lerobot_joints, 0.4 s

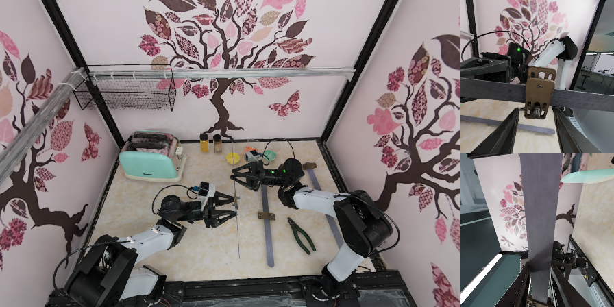R joints 29 97 50 60 -60 103, 298 21 284, 2 99 13, -2 13 -99, 27. L joints -29 73 21 68 59 -23, 190 36 258, 2 -99 13, -99 0 15, 50. Camera -147 64 889, 67 -3 -74, -3 -100 2
{"right_j1.pos": 28.8, "right_j2.pos": 97.0, "right_j3.pos": 50.5, "right_j4.pos": 60.5, "right_j5.pos": -59.8, "right_j6.pos": 103.3, "right_grip.pos": 30, "left_j1.pos": -28.5, "left_j2.pos": 73.1, "left_j3.pos": 21.4, "left_j4.pos": 67.7, "left_j5.pos": 59.3, "left_j6.pos": -23.0, "left_grip.pos": 55}

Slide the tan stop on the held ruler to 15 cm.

{"right_j1.pos": 28.8, "right_j2.pos": 97.0, "right_j3.pos": 50.4, "right_j4.pos": 60.5, "right_j5.pos": -60.2, "right_j6.pos": 103.7, "right_grip.pos": 0, "left_j1.pos": -27.2, "left_j2.pos": 71.4, "left_j3.pos": 22.2, "left_j4.pos": 66.0, "left_j5.pos": 60.7, "left_j6.pos": -37.7, "left_grip.pos": 56}
